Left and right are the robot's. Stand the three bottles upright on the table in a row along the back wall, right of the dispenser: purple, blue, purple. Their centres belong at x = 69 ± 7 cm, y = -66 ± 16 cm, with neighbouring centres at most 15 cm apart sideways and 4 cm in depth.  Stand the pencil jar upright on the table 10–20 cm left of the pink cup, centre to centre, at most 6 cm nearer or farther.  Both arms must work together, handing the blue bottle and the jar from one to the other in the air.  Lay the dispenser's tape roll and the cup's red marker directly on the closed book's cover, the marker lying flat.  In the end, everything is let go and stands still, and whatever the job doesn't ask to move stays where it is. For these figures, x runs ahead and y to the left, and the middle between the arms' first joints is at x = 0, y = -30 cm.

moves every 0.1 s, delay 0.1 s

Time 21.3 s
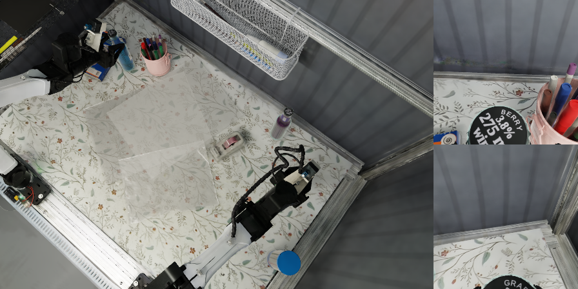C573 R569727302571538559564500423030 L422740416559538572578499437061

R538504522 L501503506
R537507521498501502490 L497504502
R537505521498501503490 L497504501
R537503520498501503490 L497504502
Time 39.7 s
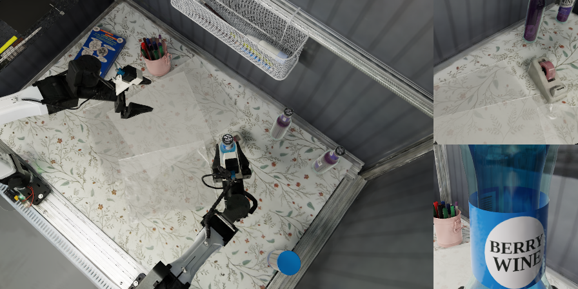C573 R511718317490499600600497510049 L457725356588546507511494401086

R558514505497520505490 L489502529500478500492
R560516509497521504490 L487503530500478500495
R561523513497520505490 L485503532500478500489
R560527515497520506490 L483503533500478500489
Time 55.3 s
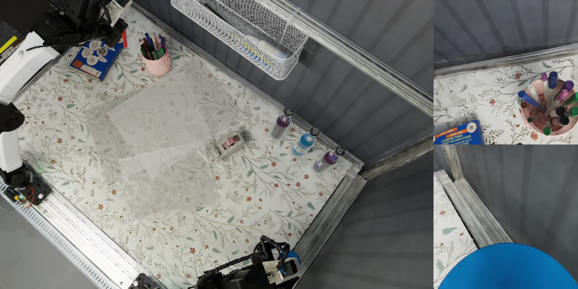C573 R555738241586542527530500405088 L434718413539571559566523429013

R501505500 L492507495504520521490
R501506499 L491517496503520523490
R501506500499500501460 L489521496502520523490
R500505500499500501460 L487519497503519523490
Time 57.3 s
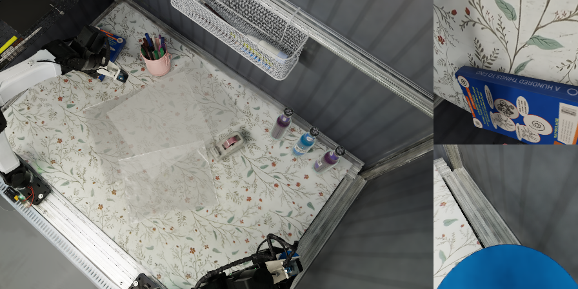C573 R555735240582551526531499405059 L405759404499587550444541428013

R503470501504500491490 L476509503510518517490
R504475501503500492490 L477508503510517516490
R503486501502500495490 L483500504509513511490
R503495501 L489497506508511507490
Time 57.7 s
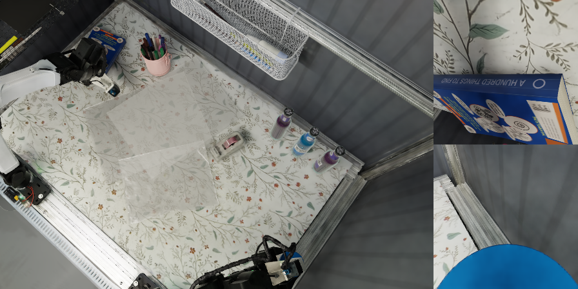C573 R555728240585545527531499405059 L397769403492584553425530441013

L493496506507508504490
L493498504506506503490
L493499503505505503490
L494497503505504502490
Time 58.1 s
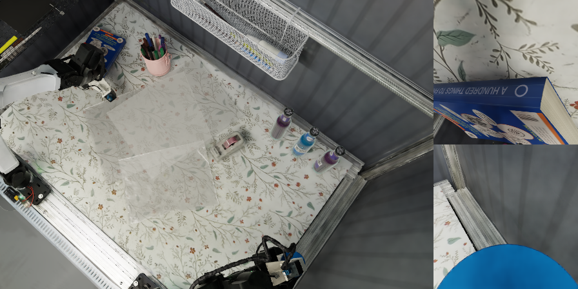C573 R555727240586543527530499405059 L394773403491582557419527449013

R500502500 L495496503504502500490
R500502500 L496497503503501500490
R500503500 L496498502
R500503501 L496501501
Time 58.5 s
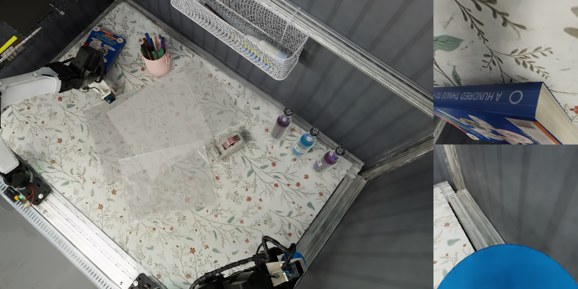C573 R555727240586543527530499405059 L394774404491580559417527451013

R500503501 L495504500
R500503501 L496504500
R500503501 L496502500
R500503501 L495502500
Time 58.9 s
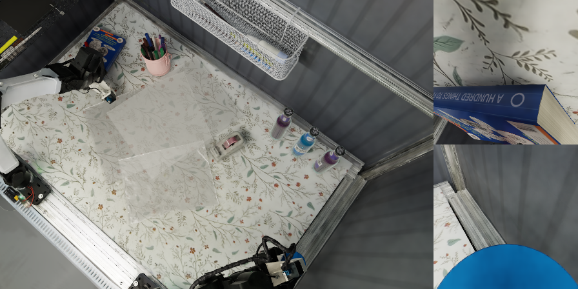C573 R555727240586543527530499405059 L394774404492579560417528452013

R500502500 L495502499
L495503499
L495503498
L496502499
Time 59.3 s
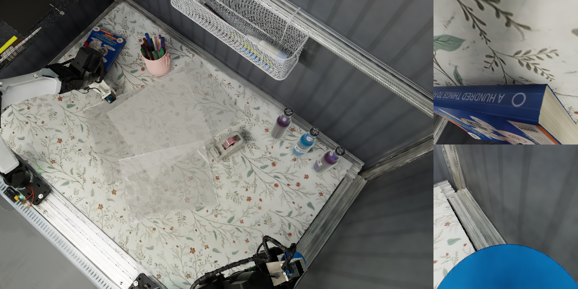C573 R555727241586543527531500405059 L394775404492579561417528452013

L497501498
L498501498
L498501498
L499501498
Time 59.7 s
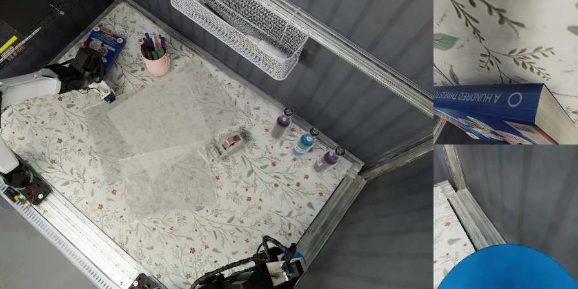C573 R555727241586543528531500405059 L393775405491579561417528452013

L499500498
L499500498
L499500498
L499500498
L499500498
L499500498
L499500498
L499500498
L499500498
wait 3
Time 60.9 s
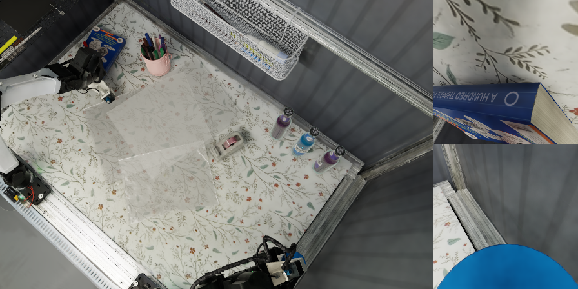C573 R555727240586543527531500405059 L393775404491579561417527452013

hold
hold
R492501509500496500490 L501500500500500499521
R485500518500492500490 L501500500500500499521
R475499528500487500490 L501499501501500499517
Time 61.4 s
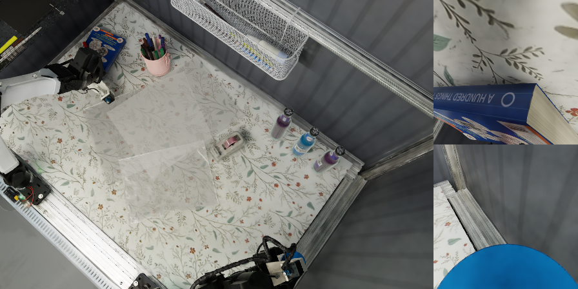C573 R555727241586543528531500405059 L392776403490580559417526451023

R467498536500483500490 L504495505503500498500
R465499535500483501490 L505494506503500498500
R464502534499482501490 L503485505503500498500
R464505533498482502490 L501477504503500498500
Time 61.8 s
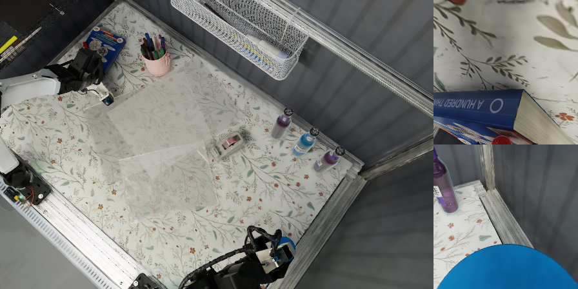C573 R548725251581541541545501411059 L392777403490581558416525451032

R464507532498482502490 L500470503503500498500
R463506533498482502490 L506465495499500494500
R463505534498481501490 L513465488495500491500
R464504532498482501490 L516469482491500490500
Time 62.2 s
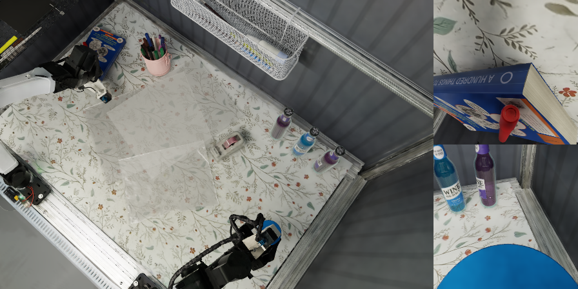C573 R539724262573541555560501420059 L392770402492580559418528451032

R464504532498482501490 L520478477488500488500
R463503532498482501490 L523485473486500488500
R464502531499482501490 L525491470486501488500
R464500532499481500490 L529491469485501487500
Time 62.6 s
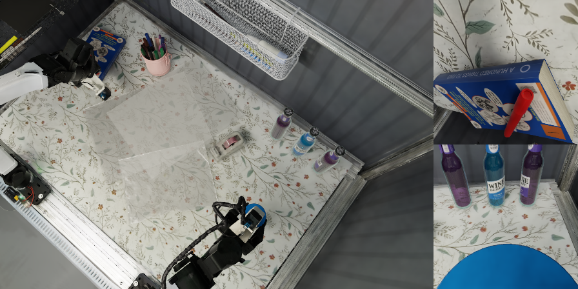C573 R529725273561543567574501432059 L396763398500586551422532446032

R465498533499481500490 L529489469485501486500
R466497533499482500490 L529486472486500485500
R466497535499481500490 L529486471487500485500
R467495535500481499490 L530486470486500485500
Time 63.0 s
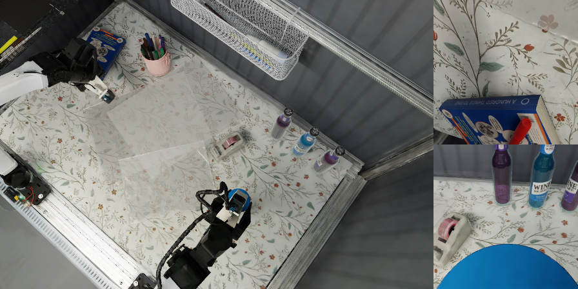C573 R518725283547543577585501447059 L403761390511591539427534441032

R468495534500482499490 L530485471487501485500
R467494535500482499490 L530484471486501484500
R467492536501481499490 L530484471486501484500
R468491535502481499490 L530483472487501484500
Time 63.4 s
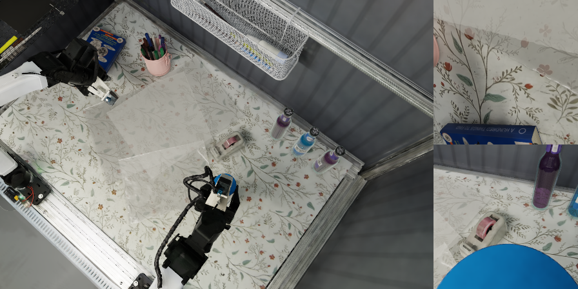C573 R508725294533545583593501463059 L410759382522594527432535435032

R467491535502481499490 L531482471487501484500
R466490536502481498490 L532482471486501484500
R467489535503481498490 L530482472486501484500
R466488535503480498490 L530481473486501483500
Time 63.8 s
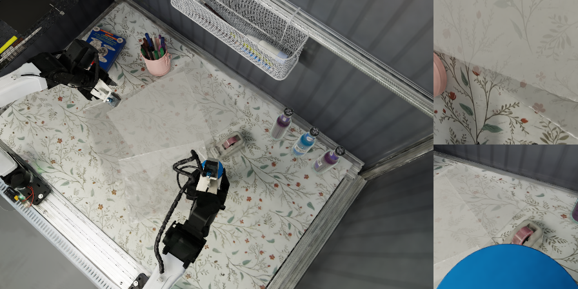C573 R499726305517546587598502480059 L417757375534593516438535430032

R466488535503480498490 L530481472486501483500
R467489534503480498490 L529481474487501483500
R465490534503480499490 L529482474487502483506
R463491534502479499490 L528483474486502482506
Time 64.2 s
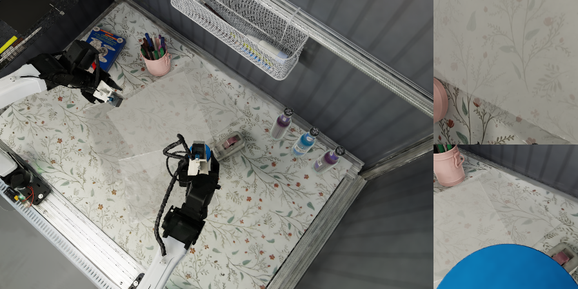C573 R490724315501545589600502498059 L424753368546589505444534424033

R464491532502480499490 L526486475487502483500
R463492532502479499490 L526486474486502483506
R462495530501479500490 L526485475486502482506
R463498528500480500490 L525484477487502483500
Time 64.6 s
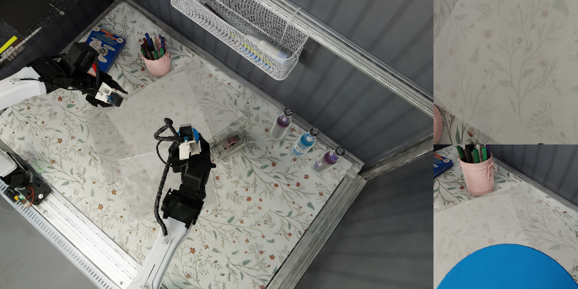C573 R481722326486542589599500515059 L429751362558582495450530419041

R461499528499479501490 L525483477487502482506
R459500528498478501490 L525481477487502481506
R463499524498480501490 L522482479488502482500
R465501519498482501490 L522480479486502480508
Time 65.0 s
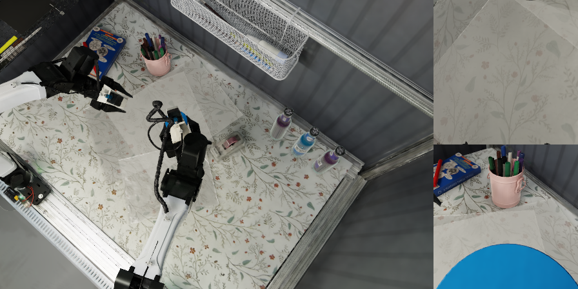C573 R472721338471542586595499533059 L434749357568572486455525414047

R467503514497483501490 L523479479485502478508
R475504507497487502490 L522478479483502476513
R482504501497491502490 L521476480483503474510
R487505495497494502490 L521473482483503473515
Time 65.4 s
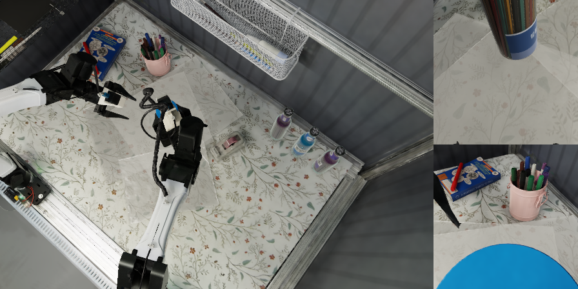C573 R465720344461541582590499544059 L438747352579557478462517409061

R489504495497495502490 L520471484483503472510
R489503496498495501490 L520468485484502472514
R490503496497496501490 L521468485485502472510
R491502497498496501490 L524469484486502473514
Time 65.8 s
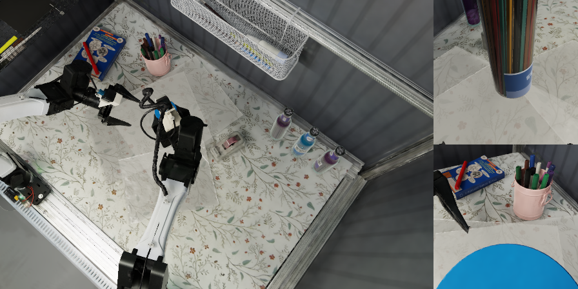C573 R464721343459542581589500545059 L441744348589534471467506406079

R493501498499497501490 L526473484488503476510
R496500499 L523479487490503480505
L519481490494502485500
L515483492497502488500
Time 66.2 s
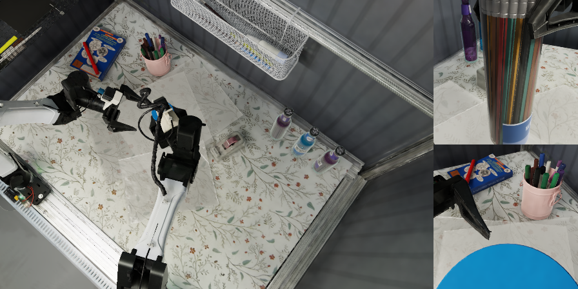C573 R462721342456542579588501548059 L448739344594513468468498405090

L514488493500501492500
L514494494500501494500
L515498495500500496500
L515499497501499496500
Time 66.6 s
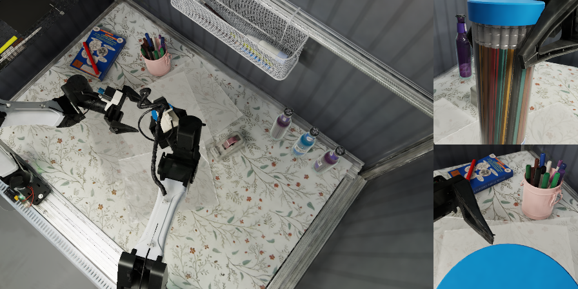C573 R462721342456543579588501548059 L450736341594506466466497406090

L514497499502499496500
L512496501502499496500
L510496502503499496500
L509497502503499496500
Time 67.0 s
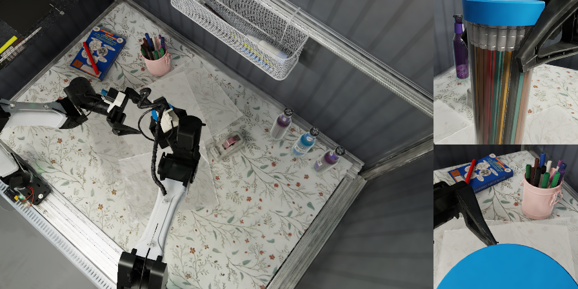C573 R462721342456543579588501548059 L452736340594505466466496406090

L508498501503499497500
L508498501503499497500
L507498501502499497500
L504498501502499498500
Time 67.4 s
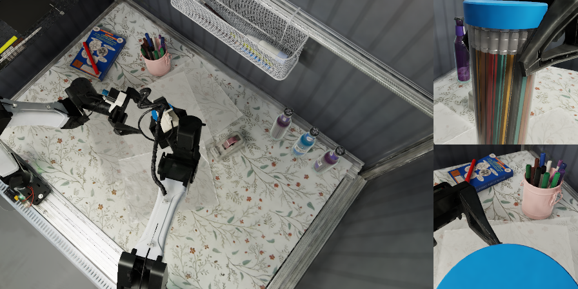C573 R462721342456543579588501548059 L453736341594504466466497406090

L502498501
hold
hold
hold
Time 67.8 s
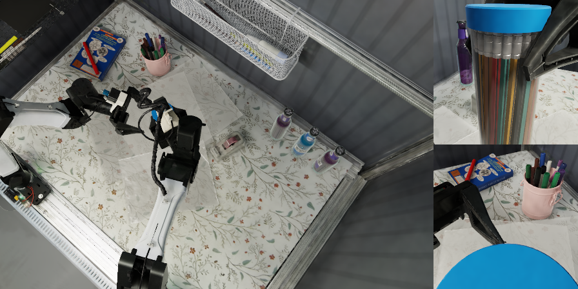C573 R462721342456543579588501548059 L454735341594503467467498406090

hold
L510500496
L520500493
L526502491
L525507493
L520510496498498503500
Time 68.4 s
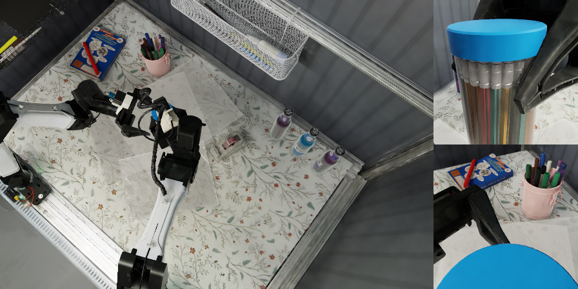C573 R462721342456543579588501548059 L460733338594501465465501406090

L517510499498498503500
L510509501498498503500
L509509501498499503500
L508510500498499503500
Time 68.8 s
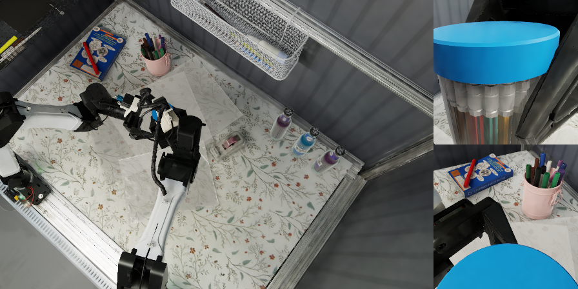C573 R462721342456543579588501548059 L465733336594501466466501406090

L509510499498499503500
L509510498498499504500
L509509499498499504500
L509509500498499503500
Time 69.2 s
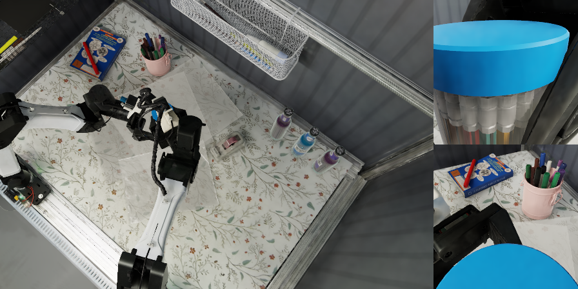C573 R462721342456543579588501548059 L468734336594501466466501406090

L506510501498499503500
L503512501498500504500
L501510501498500504500
L501508501499500503500
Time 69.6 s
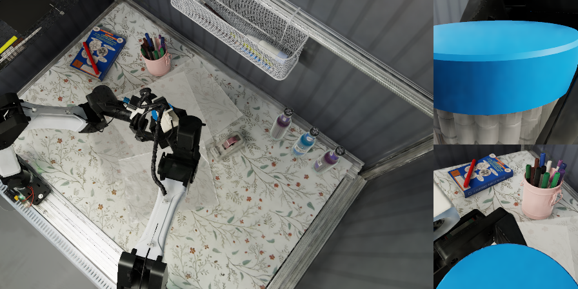C573 R462721342456543579588501548059 L470734335594501467467501406090

L501508501499500503500
L501508501499500503500
L501508501499500503460
L500506501499500502460
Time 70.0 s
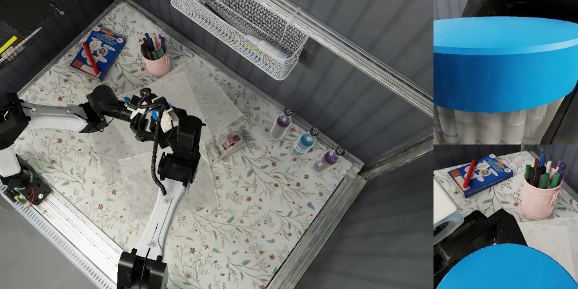C573 R462721343456542579588501548059 L470735335594502467467500406081

L500504501500500501460
L499502499500501501460
L499502499500501501460
L499502499500501501460
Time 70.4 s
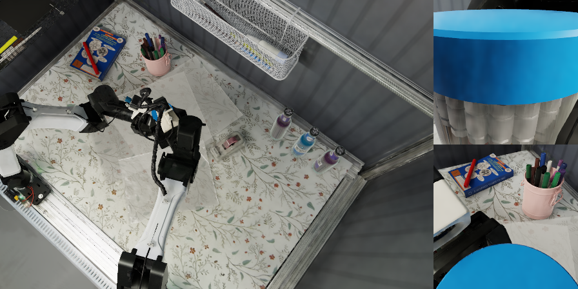C573 R462721342456543579588501548059 L470736336595503468468499405058

L499502499
L499502499
L499502499
L499502499
L499502499
L499502499
L499502498
L499502498
L499502498
L499501499
L499501499
L499501499
L499501498
L499501498
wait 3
R500499500500500500535
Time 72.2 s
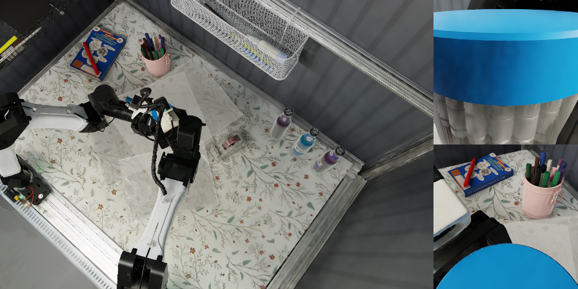C573 R462721342456543579588502548059 L470736336595503468468499405058

R500499500500500500535
R500499500500500500529
R499508496496500501500 L502487504502498494490
R498511495494500502500 L504481504504497492490
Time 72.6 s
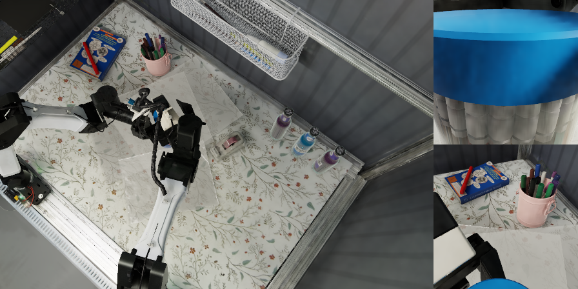C573 R463718344457539581588497548092 L469741335593509465465493406058

R498511495495500502500 L504481504504497492490
R504508485494500502500 L495481513504496492490
R510505475494501502500 L486482521504496492490
R514505471493505502500 L477485531503491493490
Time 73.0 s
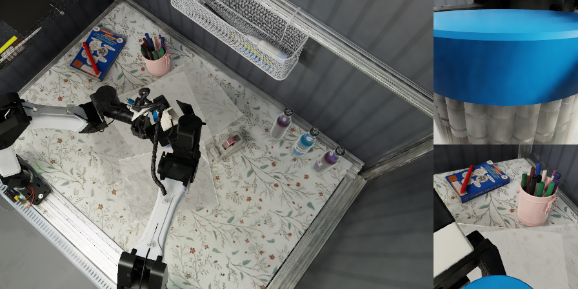C573 R463719343457540580588498548092 L469740335593508465466495406058

R518505471492509502500 L470488540502487495490
R518507476492512502500 L470484541503486494490
R517515483489515502500 L472476541504483493490
R518521488487518503500 L474470542506481491490
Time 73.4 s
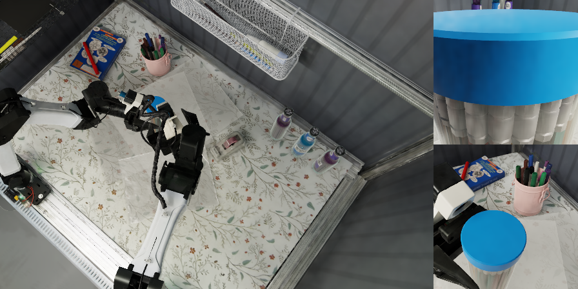C573 R467717336462542582591501542092 L461745346596510475476493403058

R517522492487518503500 L476470538506481492490
R517523493487519503500 L476473541506480492490
R518522494487520503500 L474476543505478493490
R514520494488519502500 L476477540505479493490
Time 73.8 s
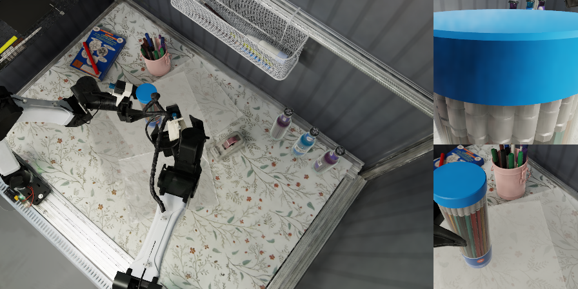C573 R472720336474549583596506527092 L454744357599509491492495400058

R514520494488519502500 L474476542505478493490
R515521493488520502500 L474474544506477493490
R516519493489519502500 L475473540506479493490
R518520492488520502495 L473473543507478493490
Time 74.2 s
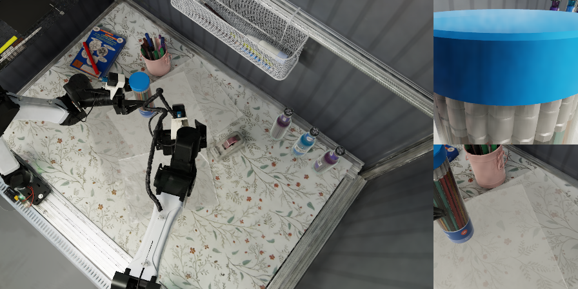C573 R475724336486556582599509510092 L448746368599510510511495401058

R519520492488520502495 L472474544507477493490
R518519493489519501500 L474474540507479493490
R519518494489519501494 L472474541507478493490
R521520495489520501494 L470474543507477493490
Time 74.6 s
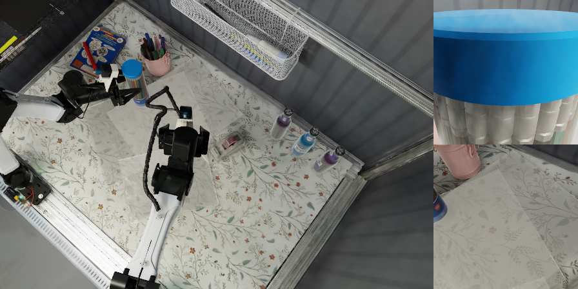C573 R480727334499562578599511493087 L442746380595510528529497404058

R520521495489518501500 L472475539507479494490
R521526494487519501493 L471477542506478494490
R522529493486519502493 L471478544506478494490
R521528493487519502500 L472478543506479494490
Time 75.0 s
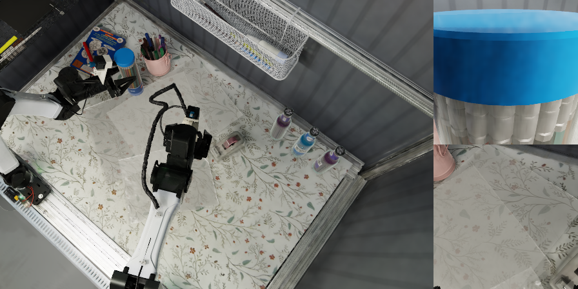C573 R485729334510567574597511477078 L435746391589510545546498411058

R521528491487519501492 L473478548507479494490
R522527490487518501492 L476479551507479494490
R522527490487518501500 L476479554507479494490
R518523491489514501500 L481479541506483495490
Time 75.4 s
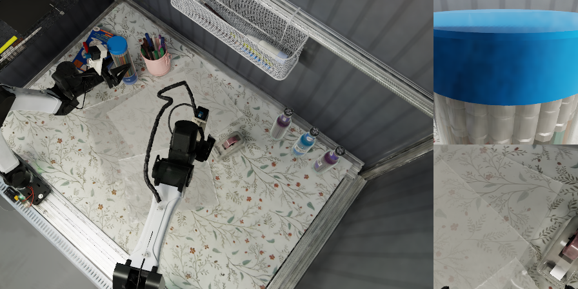C573 R490733333519573566591511461069 L428746403579509560560499420058

R519524490489515501491 L484478542506486495490
R521525489489516501491 L487478545506487495490
R523525489488518500495 L488481553505487496490
R519524489489514500500 L487486542503489497490
